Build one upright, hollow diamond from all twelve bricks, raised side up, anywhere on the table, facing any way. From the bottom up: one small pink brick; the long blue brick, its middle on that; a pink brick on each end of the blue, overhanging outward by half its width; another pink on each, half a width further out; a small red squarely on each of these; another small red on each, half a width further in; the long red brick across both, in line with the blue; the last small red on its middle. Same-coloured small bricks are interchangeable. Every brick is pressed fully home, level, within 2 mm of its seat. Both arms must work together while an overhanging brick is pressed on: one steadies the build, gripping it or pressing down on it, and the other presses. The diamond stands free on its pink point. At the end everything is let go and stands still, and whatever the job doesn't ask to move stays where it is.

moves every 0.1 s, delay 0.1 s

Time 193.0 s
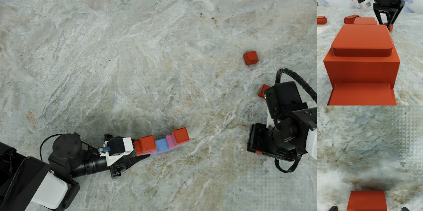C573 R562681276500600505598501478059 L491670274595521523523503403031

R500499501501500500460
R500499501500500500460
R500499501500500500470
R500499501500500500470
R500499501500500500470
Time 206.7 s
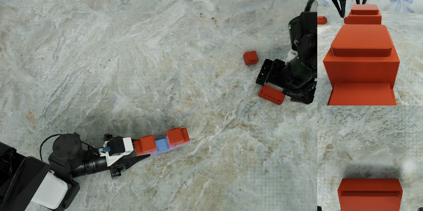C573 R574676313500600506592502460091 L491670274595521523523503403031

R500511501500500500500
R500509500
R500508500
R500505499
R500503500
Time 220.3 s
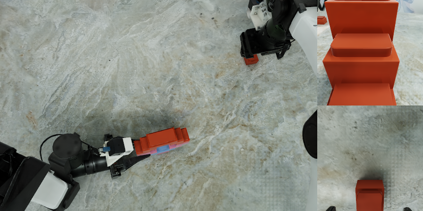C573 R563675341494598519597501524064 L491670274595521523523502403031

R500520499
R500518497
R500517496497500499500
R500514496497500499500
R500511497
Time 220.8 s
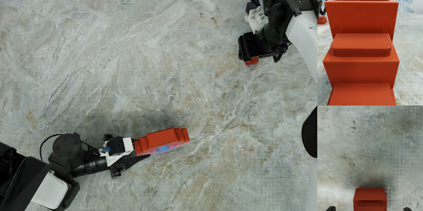C573 R563678342494598519597501525064 L491670274595521523523502403031

R501509497
R500508497
R500508497
R500508497
R501507497
R501506497
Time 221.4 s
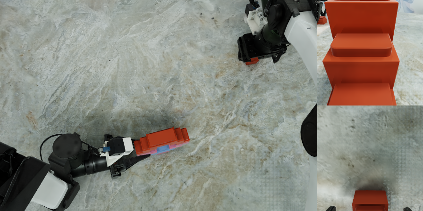C573 R563680341494598518597501525064 L491670274595521523523502403031

R501503498
R501502498
hold
hold
hold
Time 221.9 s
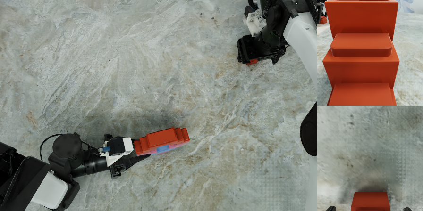C573 R563681341494598517597501525064 L491670274595521523523502403031

hold
hold
R500499501500500500460
R500499501500500500460
R500499501500500500460
R500499501500500500470
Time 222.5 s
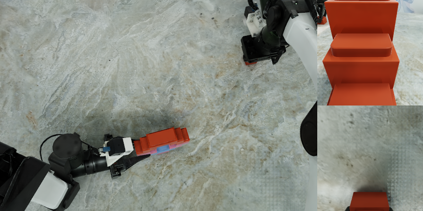C573 R563681341494598517597501525031 L491670274595521523523502403031

R500499501500500500470
R500499501500500500470
R500494498
R500489496499500500490
R497477492
R495464489499501500490
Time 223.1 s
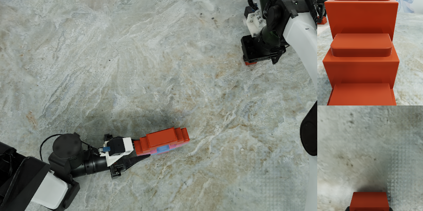C573 R563681340494599516597502525031 L491670274595521523523502403031

R485450482
R475436475
R460426464503502500490
R451422455504502500490
R448428446
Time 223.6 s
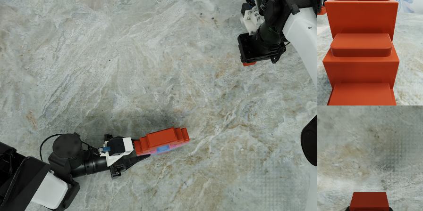C573 R553664331495599515597501525031 L491670274595521523523502403031

R450436443
R452446443500504499490
R452452443500504499490
R451461442500504499490
R449467441501505500490
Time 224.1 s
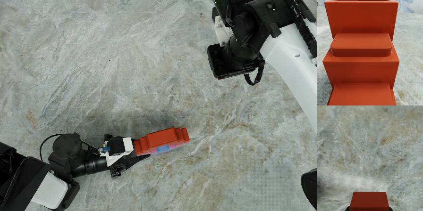C573 R531646314494598517596501527031 L491670274595521523523502403031

R449476439501505500490
R448483439502505500490
R451487442502504500490
R454489446503504500490
R465491458503504501490
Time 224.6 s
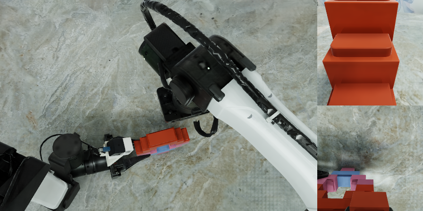C573 R506642290494599515595501531031 L491670274595521523523502403031

R474493467503504501490
R488497481503504501490
R496500490503503501490
R502501496503503501490
R503499499504502501490
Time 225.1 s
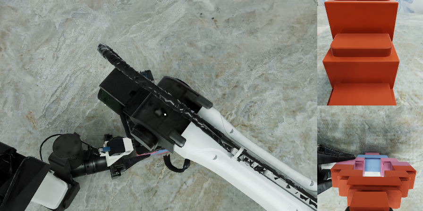C573 R496644278496599514595500531031 L491670274595521523523502403031

R504495501504502502490
R504493500504501502490
R504492500504501502490
R504491500504501502490
R504492500504501501490
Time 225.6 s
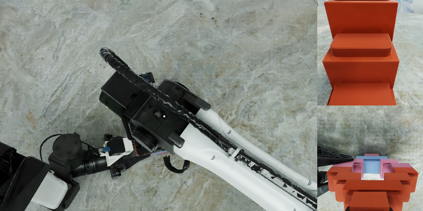C573 R496646278496599515595500530031 L491670274595521523523502403031

R504492500503501501490
R504491500503501501490
R504492500503501501490
R503492500503501501490
R501493500
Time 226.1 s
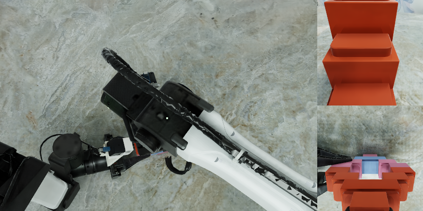C573 R497646278496599516595499530031 L491670274595521523523502403031

R499496500
hold
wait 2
R498503499
R498505499
R499505499
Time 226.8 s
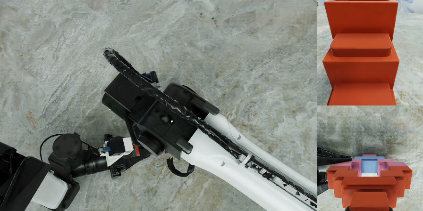C573 R497644278495598518596500529031 L491670274595521523523502403031

R500504499
R500503499
R500502499
R500502499
R501502499
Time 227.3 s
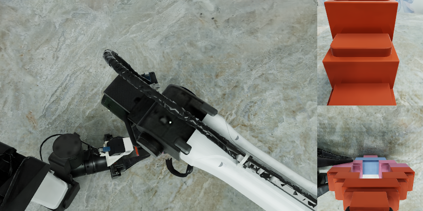C573 R497645278495598518596500529031 L491670274595521523523502403031

R501502499
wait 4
R501500501
R502500502
R502500502
R502500502
R502499502
R502499502
hold
hold
R501502500
R502504500
R502504500
hold
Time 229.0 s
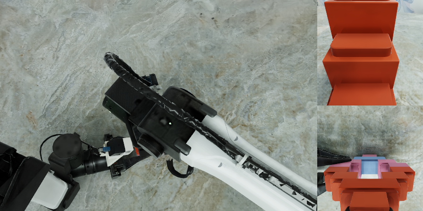C573 R497646277495598518595499530031 L491670274595521523523503403031

R501502501
hold
R501502500
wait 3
R501503499
R501506498498500498490
R502508497497500497490
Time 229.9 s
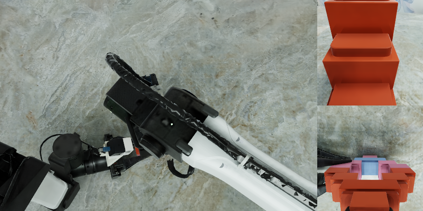C573 R497646277494598519595500530031 L491670274595521523523503403031

R502511496497500497490
R502511496496500497490
R503514495496500496490
R504516494495500495490
R504517494495500495490
R504516494495500495490
R504516494495500495490
R504516494495500495490
R504515494495500495490
R504515494495500495490
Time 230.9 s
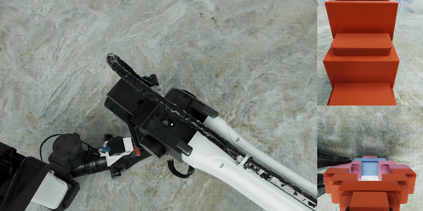C573 R497647277494598518595500530031 L491670274595521523523503403031

R504513494495500495490
R503513495495500495490
R503512495496500496490
R503512496496500496490
R501505498498500498490
R500499500500500500490 L499500500
R500499500500500500540 L499500500500500500540
R500499500500500500540 L500500500500500500540
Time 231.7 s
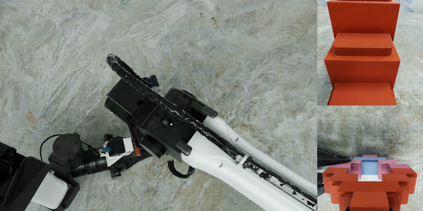C573 R498648277495598518595500530037 L491670274595521523523503403037

R500499500500500500533 L500500500500500500540
R498498502 L499500500501500500512
R497497502 L499500500501500500507
R497497502
R497497502
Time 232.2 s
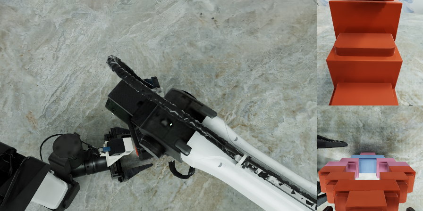C573 R498648276496599516595499530069 L491670274595521523523502403079

R497497502
R497497502
R497492502 L495499497500501500500
R498488502502500503500 L491498494500503500500
R498477501504500505500 L481495489499504501500
R500470498506500506500 L474490485498505501500
R506460494507500508500 L467484482498505500500
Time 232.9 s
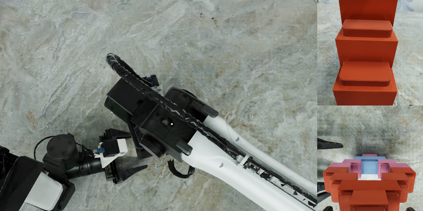C573 R498647277494598518595500530069 L487670273595522523524501403079

R512452491509499510500 L464483480497506500500
R524455489508499509500 L465485479496506500500
R535467486506498506500 L469486479495506500500
R544484489503498502500 L475490479494506499500
R549493493 L479492479493505499500
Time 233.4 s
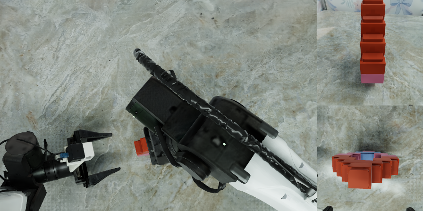C573 R507633274485596525595507530069 L470660271594521525525505403079

R545496497 L483494481493505499500
R540495498501497502500 L486491485495504498500
R530494498502497502500 L489490489497504498500
R524494498502497502500 L491490491498504498500
R517494498502498502500 L494490492498504498500
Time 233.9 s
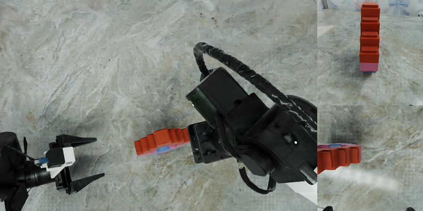C573 R522633275487596524596506529069 L464658268594522525525503403079

R514495497502499502500 L495489493499503498500
R509496497502499502500 L497490494499503498500
R504496496502498502500 L497490497500502498500
R501495497502498502500 L499491498499503497500
R501496497502499502500 L500491497499502497500
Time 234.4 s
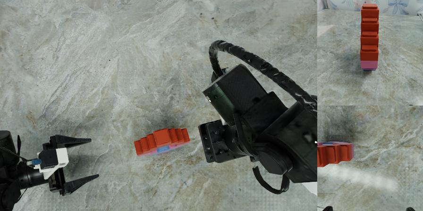C573 R526633275487596524595506529069 L461657267594523525525504403079

R501495498502499502500 L502491497499503497500
R501495498502499502500 L502492497499502497500
R501495498 L502492497499502497500
R500497499 L502492497500502497500
L501493498499502498500
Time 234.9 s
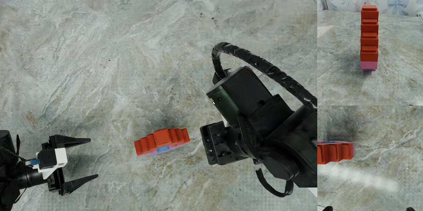C573 R527632274485596525595507530069 L461656267595522524524504403079

L501495499
L500497499
L500500499
hold
hold
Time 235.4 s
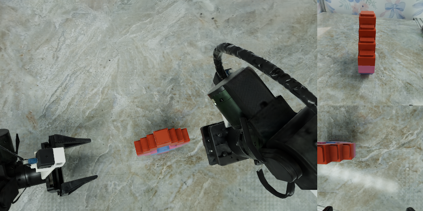C573 R527632274485595526595507530069 L461654267595520523523502403079

hold
hold
hold
hold
hold
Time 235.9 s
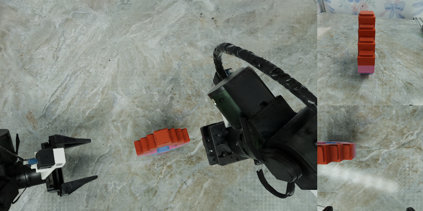C573 R527632274484595526595507530069 L461654266595520523523502403079

hold
hold
hold
hold
hold
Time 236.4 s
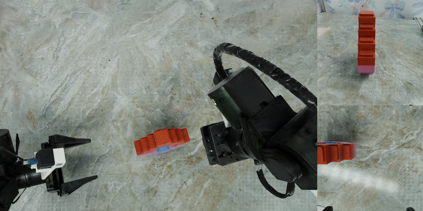C573 R527632274484595526595507530069 L461654267595520523523503403079

hold
hold
hold
hold
hold
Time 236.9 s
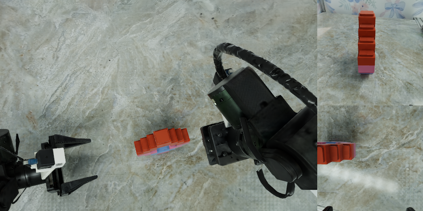C573 R527632274484595526595507530069 L461654267595520523523502403079

done
